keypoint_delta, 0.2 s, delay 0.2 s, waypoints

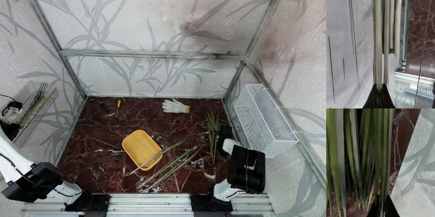R 435 854 380, 57 80 16, 76 -60 25, 6. L -599 534 295, -42 87 25, 90 44 -2, 6. Camera 895, 2 77 64, 100 -3 0

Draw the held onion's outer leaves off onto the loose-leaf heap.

R501502497506495498499500496 L499503504497500495505505495
